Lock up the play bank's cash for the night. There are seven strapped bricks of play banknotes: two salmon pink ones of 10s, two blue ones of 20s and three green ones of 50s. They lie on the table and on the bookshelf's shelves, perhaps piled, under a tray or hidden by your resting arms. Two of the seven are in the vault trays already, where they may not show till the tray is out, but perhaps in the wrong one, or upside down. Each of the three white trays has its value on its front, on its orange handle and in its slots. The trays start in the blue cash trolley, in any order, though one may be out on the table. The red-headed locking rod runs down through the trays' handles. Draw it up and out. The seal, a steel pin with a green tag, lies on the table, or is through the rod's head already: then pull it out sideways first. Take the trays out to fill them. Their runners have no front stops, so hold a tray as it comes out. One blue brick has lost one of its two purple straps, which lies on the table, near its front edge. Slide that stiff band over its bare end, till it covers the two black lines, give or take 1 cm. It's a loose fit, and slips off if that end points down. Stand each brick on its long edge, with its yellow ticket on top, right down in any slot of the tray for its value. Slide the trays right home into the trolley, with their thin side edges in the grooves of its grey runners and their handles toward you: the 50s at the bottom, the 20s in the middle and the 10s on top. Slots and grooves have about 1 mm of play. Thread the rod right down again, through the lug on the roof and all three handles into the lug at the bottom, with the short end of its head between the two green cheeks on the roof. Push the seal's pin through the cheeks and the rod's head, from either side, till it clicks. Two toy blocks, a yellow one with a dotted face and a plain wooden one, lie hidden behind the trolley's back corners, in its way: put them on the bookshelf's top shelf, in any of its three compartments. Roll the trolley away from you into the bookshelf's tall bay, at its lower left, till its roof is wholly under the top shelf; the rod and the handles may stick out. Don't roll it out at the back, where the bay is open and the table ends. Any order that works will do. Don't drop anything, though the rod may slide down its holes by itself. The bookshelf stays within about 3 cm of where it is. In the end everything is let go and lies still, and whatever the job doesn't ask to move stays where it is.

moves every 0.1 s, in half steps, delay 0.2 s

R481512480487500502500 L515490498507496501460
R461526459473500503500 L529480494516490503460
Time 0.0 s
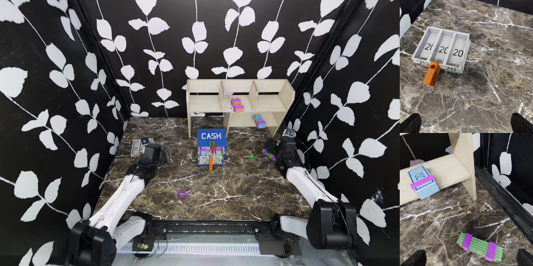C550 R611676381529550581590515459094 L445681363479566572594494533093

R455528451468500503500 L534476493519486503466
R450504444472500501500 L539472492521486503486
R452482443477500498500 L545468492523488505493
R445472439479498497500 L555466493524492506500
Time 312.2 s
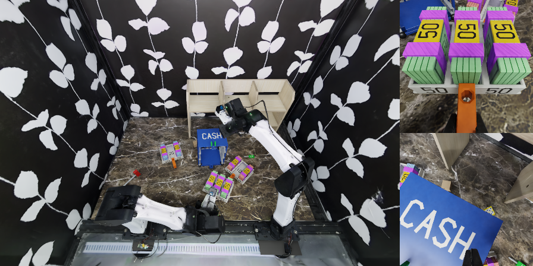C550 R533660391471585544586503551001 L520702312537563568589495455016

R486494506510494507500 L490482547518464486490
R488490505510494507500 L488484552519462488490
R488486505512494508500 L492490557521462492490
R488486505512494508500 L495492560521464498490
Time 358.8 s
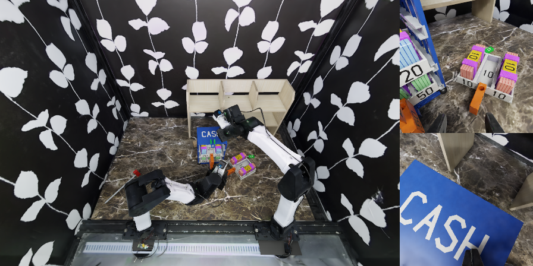C550 R530666391468582547584502554002 L537697349558538572578497438040

R506510497 L524522497507540493500
R506510497 L522522496507542493500
R506510497 L520522496505542494500
R506510497 L518518495505540494500
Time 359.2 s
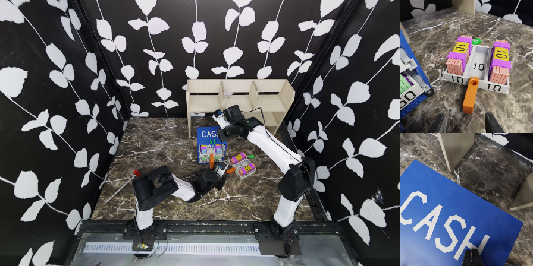C550 R530666391468582547584502554002 L539705350570539561566498425040

R506510497 L517506493507530493500
R506510497 L514500496505522491500
R506510497 L511492502505514491500
R506510497 L506492511504510493500
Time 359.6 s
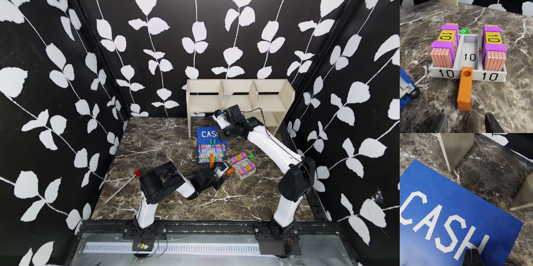C550 R530666391468582547584502554002 L540711350577540549554498416040

R506510497 L505492515504506493500
R506510497 L505492515504506493500
R506510497 L504494514504504493500
R506510497 L504492514503504494500
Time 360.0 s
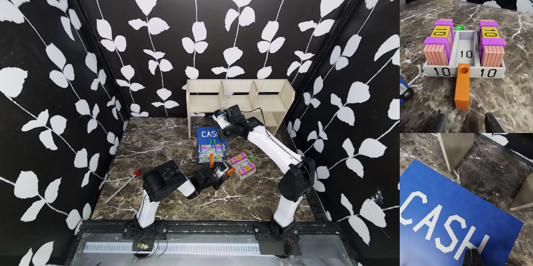C550 R530666391468582547584502554002 L541713351579541545551497414040

R506510497 L503488511504504493500
R506510497 L505482510504504493500
R506510497 L505484507505502494500
R506510497 L503484506505502494500
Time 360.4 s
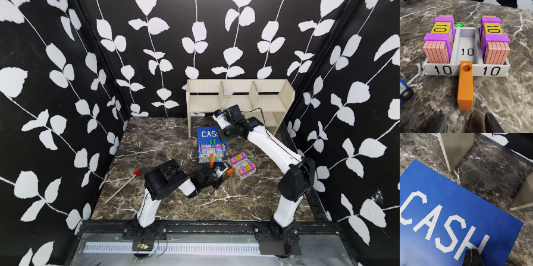C550 R530666391468582547584502554002 L541715352580541544550497413040

R506510497 L502484507504502493500
R506510497 L502484507504502493500
R506510497 L502486507503500494500
R506510497 L503490503
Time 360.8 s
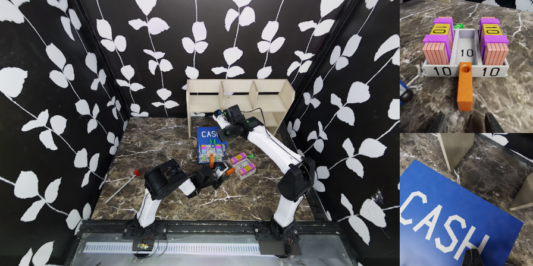C550 R530666391468582547584502554002 L541715352580540544549497413040

R506510497 L503494500
R506510497 L501496501
R506510497
R506510497
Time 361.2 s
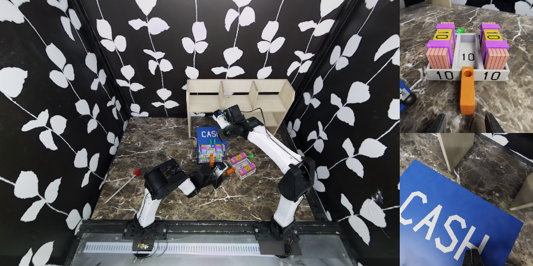C550 R530666391468582547584502554002 L541713353581538544549498413040

R506510497
R506510497 L513506506
R506510497 L522510512
R506510497 L525514511
R506510497 L520518507
R506510497 L517516505
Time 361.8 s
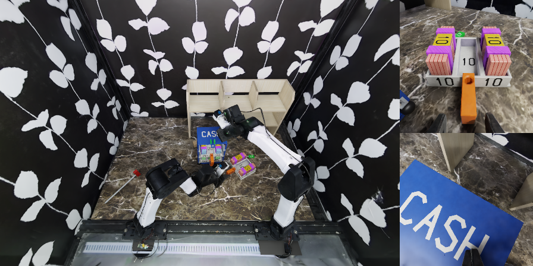C550 R530666391468582547584502554002 L543713354582537545549498413040

R506510497 L516516506
R506510497 L514516505
R506510497 L509518502
R506510497 L507518501496500504500
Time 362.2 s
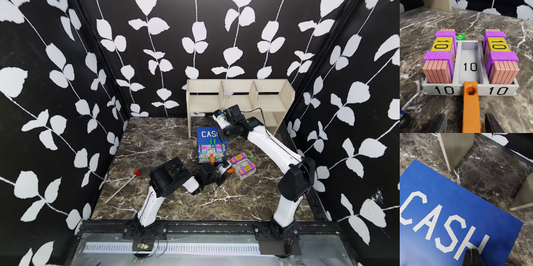C550 R530666391468582547584502554002 L546714357582536545549498413040

R506510497 L510518501
R506510497 L510518501
R506510497 L507518498
R506510497 L501518496
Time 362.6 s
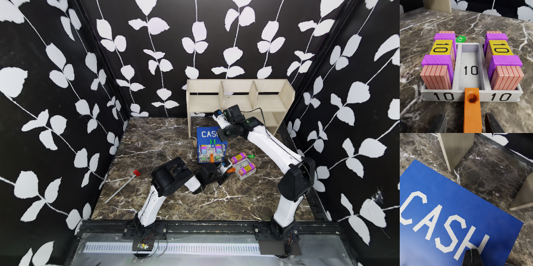C550 R530666391468582547584502554002 L548714358582535545549498413040

R506510497 L497518494496500504500
R506510497 L497518494
R506510497 L497518494
R506510497 L498514493
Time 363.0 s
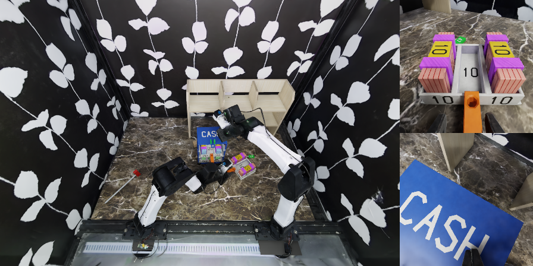C550 R530666391468582547584502554002 L549714358582535545548498413040

R506510497 L498510496
R506510497 L498506496
R506510497 L500504497
R506510497 L499504499
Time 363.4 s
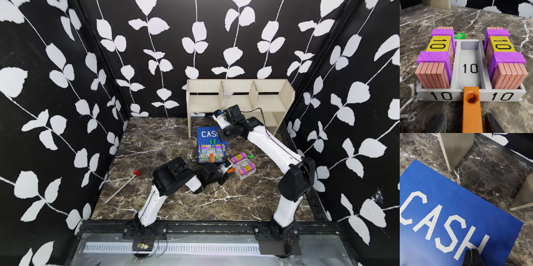C550 R530666391468582547584502554002 L549716358582537544548498412040

R506510497
R506510497
R506510497
R506510497 L499502499500498500460
R506510497 L499502499500498500460
R506510497 L499502501501498501483
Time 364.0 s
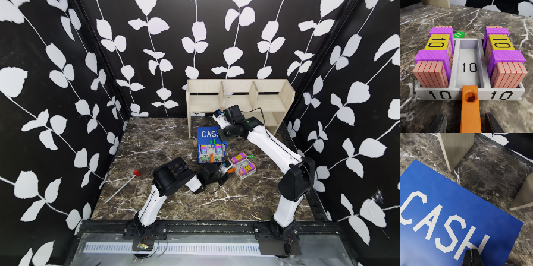C550 R530666391468582547584502554002 L549716358582537544548497412029

R506510497 L499500501500500500485
R506510497 L499500501500500500485
R506510497 L499500501500500500485
R506510497
R506510497
R506510497
R506510497
R506510497
R506510497
R506510497
R506510497
R506510497
R506510497
R506510497
R506510497
R506510497
R506510497 L493484496497498506490
R506510497 L488468492493496510490
R506510497 L474442482493480510490
R506510497 L462420474496466507490
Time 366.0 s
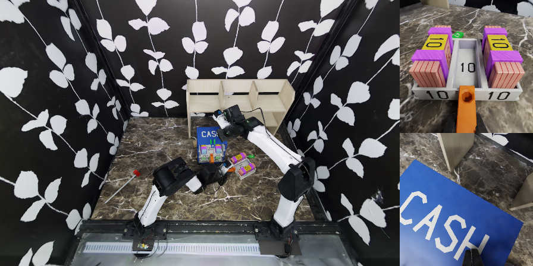C550 R530666391468582547584502554002 L549716357582537544548497412016

R506510497 L460406461499460501490
R506510497 L467394459504462496490
R506510497 L473382462508462491490
R506510497 L477370466512462487490
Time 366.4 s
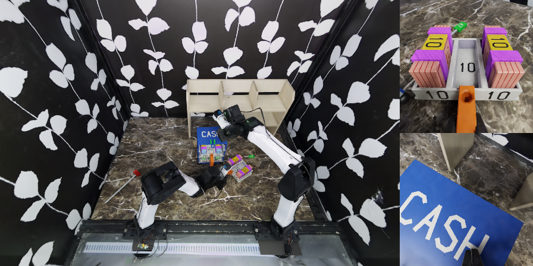C550 R530666391468582547584502554002 L543712349572549550558499418016

R506510497 L477362469513462482490
R506510497 L476362470513462480490
R506510497 L472366472513462480490
R506510497 L469372472512460478490
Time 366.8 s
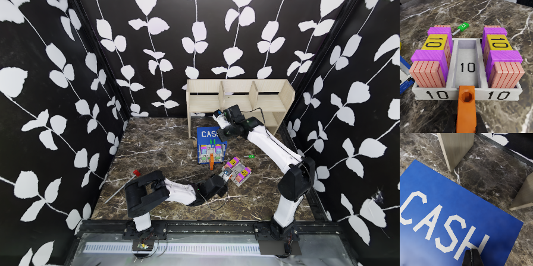C550 R530666391468582547584502554002 L540702339563551559567503426016

R506510497 L466376478512460478490
R506510497 L468376485511458475490
R506510497 L464378495513456471490
R506510497 L460382496513454468490
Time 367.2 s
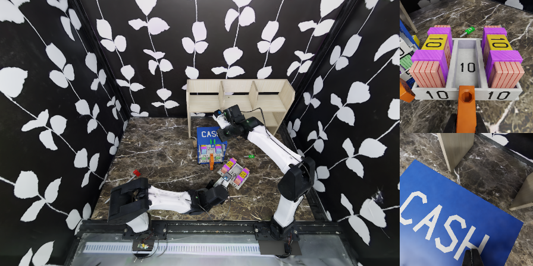C550 R530666391468582547584502554002 L536693330555550567575506434016

R506510497 L453392501511452470490
R506510497 L450400501511452470490
R506510497 L449408505511454470490
R506510497 L446414506510456471490
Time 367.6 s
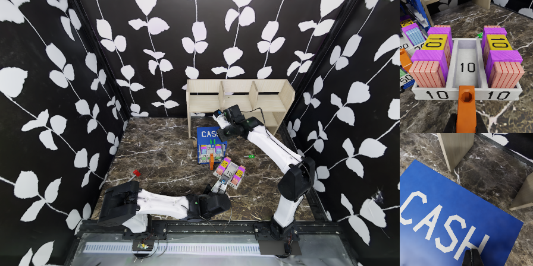C550 R530666391468582547584502554002 L531687326546547576584506446016

R506510497 L449418508511458473490
R506510497 L451420510513460474490
R506510497 L454424509513462474490
R506510497 L454426509513464477490
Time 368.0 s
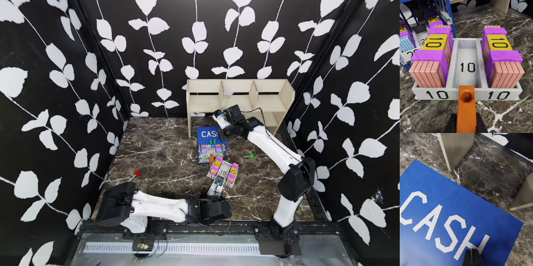C550 R530666391468582547584502554002 L525684324535546582591504458016

R506510497 L457426509513466477490
R506510497 L459428509514468478490
R506510497 L468434512516472479490
R506510497 L476438511516478482490
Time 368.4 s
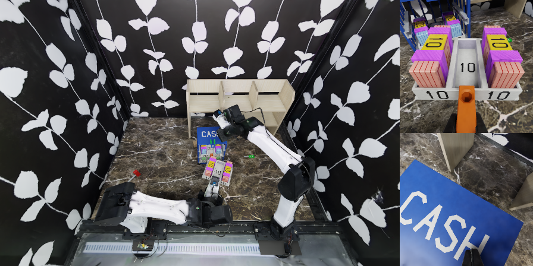C550 R530666391468582547584502554002 L521682323527545585595500469016

R506510497 L484452518516480482490
R506510497 L488462522516482482490
R506510497 L490472526518482489490
R506510497 L490480529518484495490
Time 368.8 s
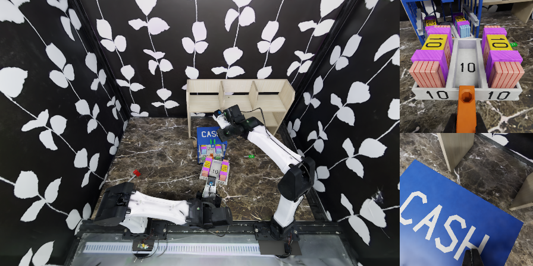C550 R530666391468582547584502554002 L519681323524545586597496475016

R506510497 L489478527517484496490
R506510497 L489472533517482496490
R506510497 L493466534518482495490
R506510497 L496462534518484495490
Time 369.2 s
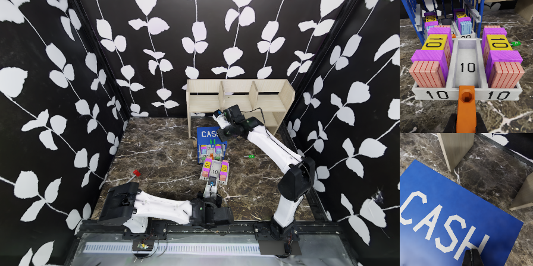C550 R530666391468582547584502554002 L519684324522545586597497477016

R506510497 L498458536518482492490
R506510497 L499456540517482491490
R506510497 L501454544517480491490
R506510497 L501454547515480489490
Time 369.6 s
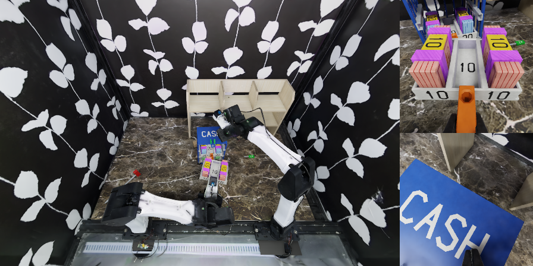C550 R530666391468582547584502554002 L520686324519545587598500478016

R506510497 L499454543515482489490
R506510497 L496454537515484489490
R507510498 L495454533515484489490
R506510497 L495454533515484489490
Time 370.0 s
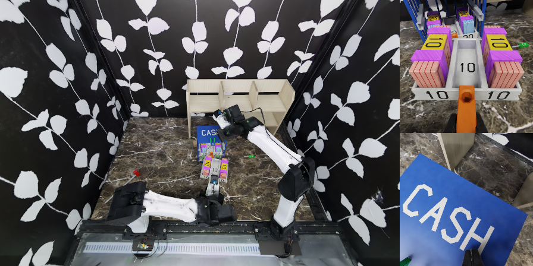C550 R530666391468582547584502554002 L521686327517544588598501481016

R506510497 L495454533515486489490
R507510498 L493454532515486489490
R506510497 L493454532515486489490
R506510497 L493454532515486489490
